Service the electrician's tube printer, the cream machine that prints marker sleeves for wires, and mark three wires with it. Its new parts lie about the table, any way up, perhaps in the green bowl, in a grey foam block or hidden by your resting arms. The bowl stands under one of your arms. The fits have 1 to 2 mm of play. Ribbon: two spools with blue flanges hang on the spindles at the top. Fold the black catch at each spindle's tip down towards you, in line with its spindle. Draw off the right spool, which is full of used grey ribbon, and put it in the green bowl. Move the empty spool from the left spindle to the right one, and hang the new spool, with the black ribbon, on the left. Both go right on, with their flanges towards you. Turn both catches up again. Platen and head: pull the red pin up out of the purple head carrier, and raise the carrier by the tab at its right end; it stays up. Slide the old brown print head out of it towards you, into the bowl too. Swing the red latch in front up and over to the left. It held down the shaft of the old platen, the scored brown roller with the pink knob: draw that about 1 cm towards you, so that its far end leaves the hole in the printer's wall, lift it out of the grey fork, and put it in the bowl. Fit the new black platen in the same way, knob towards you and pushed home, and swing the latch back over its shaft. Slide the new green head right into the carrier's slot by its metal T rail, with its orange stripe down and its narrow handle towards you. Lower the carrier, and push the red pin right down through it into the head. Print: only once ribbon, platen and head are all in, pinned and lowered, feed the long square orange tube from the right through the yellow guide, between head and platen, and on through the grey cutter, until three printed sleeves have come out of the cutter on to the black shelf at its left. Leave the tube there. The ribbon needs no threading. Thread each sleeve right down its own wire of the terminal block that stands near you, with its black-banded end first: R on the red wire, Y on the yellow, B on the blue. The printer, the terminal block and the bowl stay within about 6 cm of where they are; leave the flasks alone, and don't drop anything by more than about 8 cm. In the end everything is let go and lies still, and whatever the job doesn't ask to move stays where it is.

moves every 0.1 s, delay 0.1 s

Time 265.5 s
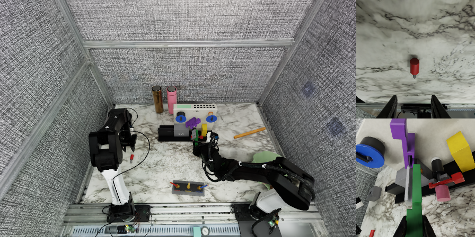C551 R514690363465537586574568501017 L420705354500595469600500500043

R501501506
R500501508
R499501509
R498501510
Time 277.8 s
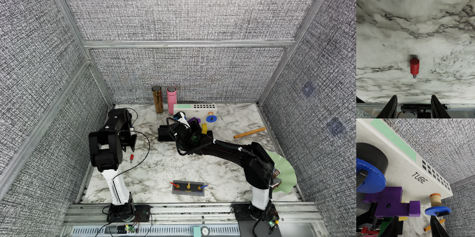C551 R514669383528529592570429501039 L420705354500595469600500500043

R502502500
hold
hold
hold
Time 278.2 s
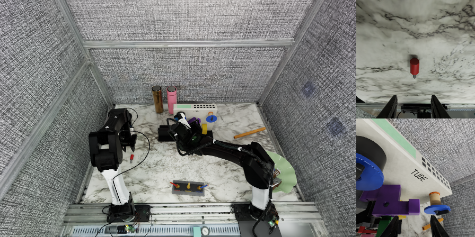C551 R515670383530528591569428500039 L420705354500595469600500500043

R500501505
R501502509
R503504512
R503504513
R502506512
R501506511
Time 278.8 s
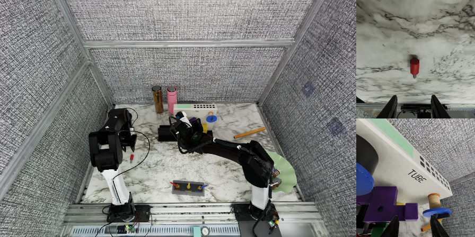C551 R518671386532527591568427498039 L420705354500595469600500500043

R499506509500497501500
R497505507500497502500
R495504506500496502500
R496504505500496503500
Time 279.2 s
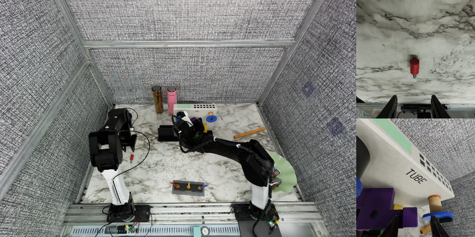C551 R520672389533527591568426497039 L420705354500595469600500500043

R497504505499496502500
R498504505499497502500
R498503504499497502500
R497503503499497502500
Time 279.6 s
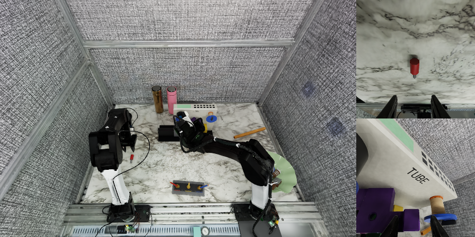C551 R520674390533527591567426498039 L420705354500595469600500500043

R496502502499497502500
R497502502499497502500
R497502502499497502500
R496502501499497502500
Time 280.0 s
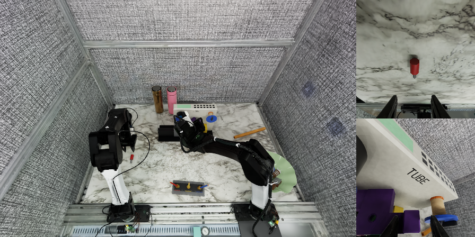C551 R520674390532527591568427497039 L420705354500595469600500500043

R497501501499497501500
R497501501
hold
hold
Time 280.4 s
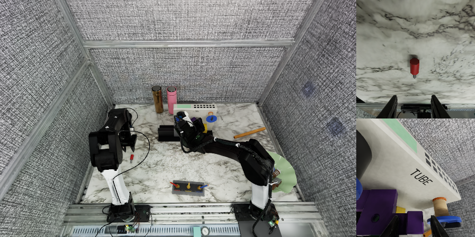C551 R520675390530528591569427499039 L420705354500595469600500500043

hold
R500498499
R501498499
R501498499
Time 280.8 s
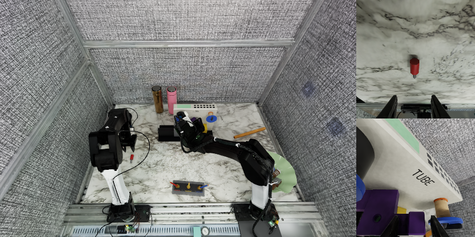C551 R519675391529528591569427500039 L420705354500595469600500500043

R501498499
R501498499
R501498499
R501498499500501500460 L500510502
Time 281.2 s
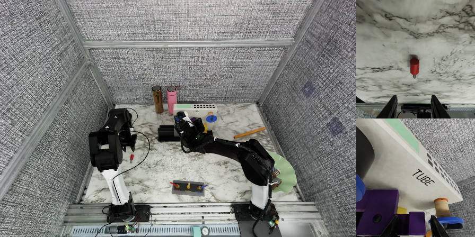C551 R519675391529528591569427500039 L420705354500595469600500500043

R501498499500500500460 L499520503502500501500
R499499499499500500481 L499528501
R499500499499499500481 L499533499
R499500499499499500481 L499532498501501500500
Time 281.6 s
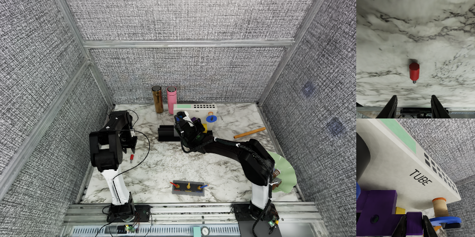C551 R520675391530527591569428499020 L421710353500595469600500500043

L500532496500501500500
L500528498
L499523502
R505505500499499508490 L499518504
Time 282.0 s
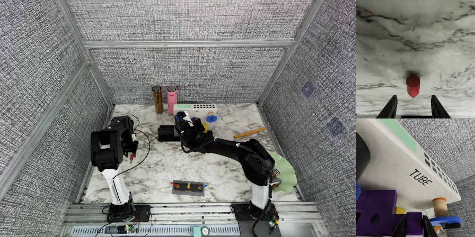C551 R520675391530528591569428499020 L421717351500595468600500500043

R510509500500499516490 L499516502
R515514500500500523490 L500512499
R515517500500500526490 L500510499
R514518500500500527490 L500508499
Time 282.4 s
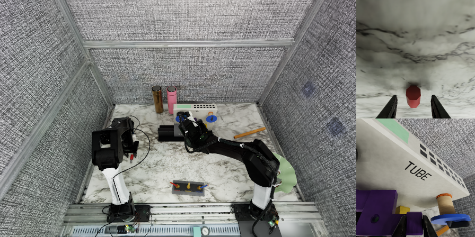C551 R523677391525532591579439500020 L421720352500595470600500500043

R514519500500500527490 L499507499
R512521500501499528490 L499507498
R511521500501499528490 L500507498
R509522500501499528490 L500506498
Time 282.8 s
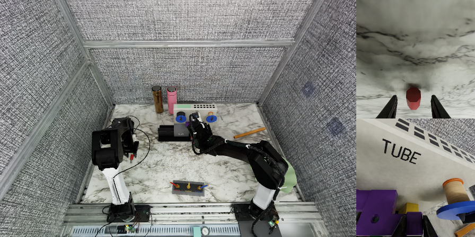C551 R527683391514538591593464500020 L421720352500595470600500500043

R507521500500500527490 L500504498
R505522500500500526490
R504523500501500527490
R503517500500500520490
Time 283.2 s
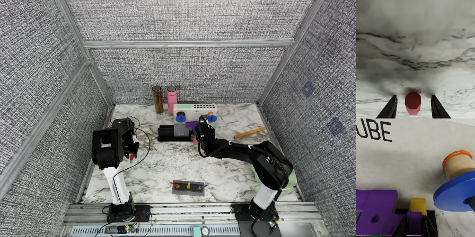C551 R530690391504540591600490500020 L421722352500595469600500500043

R501510500500500513490
R500505500500500506490
R501504500500501504490
R501503500501501504523
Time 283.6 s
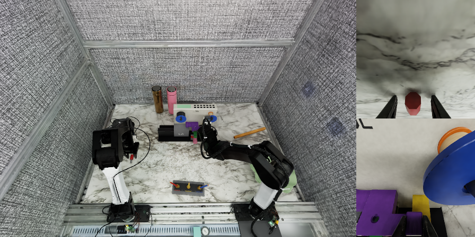C551 R530692391499541591600501501020 L421722352500595469600500500043

R501503500501501504523
R501503500500501503519
R498502500
R498502500
